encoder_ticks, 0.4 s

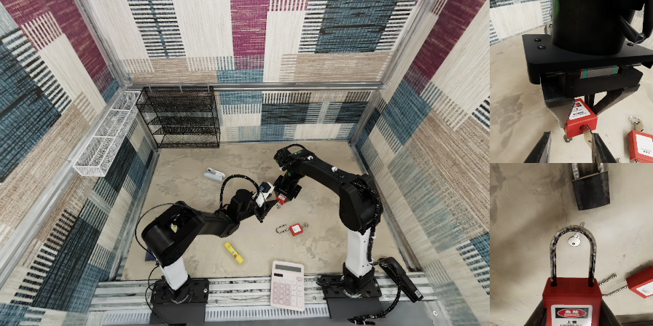R joints 29 115 94 -67 -11 63, 327 -95 93, -9 18 -98, -58 -81 -9, 38. L joints -44 100 38 43 12 1, 303 -45 128, 51 -80 -31, -83 -55 6, 36. Camera -118 64 884, 63 0 -77, -3 -100 -2
2373,3355,3113,1283,1925,2768,38,1544,3185,2485,2538,2188,2061,36

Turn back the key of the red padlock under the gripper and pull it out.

2377,3395,3181,1234,1973,3033,25,1533,3237,2526,2538,2164,2060,36
